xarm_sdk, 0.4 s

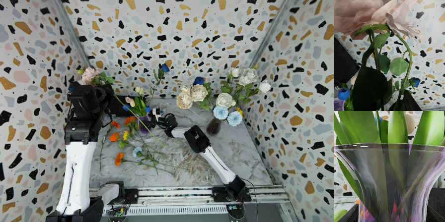R 433 199 149, 5 94 33, 100 -6 1, 75. L 337 310 478, 98 2 -19, 17 -53 83, 30. Camera -130 61 881, 64 -2 -76, -2 -100 1
right.set_servo_cartesian([432.8, 199.3, 148.9, 1.3, -70.5, -94.3])
right.set_gripper_position(686)
left.set_servo_cartesian([336.6, 309.5, 478.5, 102.8, -31.7, 84.6])
left.set_gripper_position(278)

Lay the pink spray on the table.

right.set_servo_cartesian([432.6, 199.3, 148.9, 1.3, -70.5, -94.4])
right.set_gripper_position(632)
left.set_servo_cartesian([314.6, 311.9, 438.0, 109.6, -29.4, 86.0])
left.set_gripper_position(232)
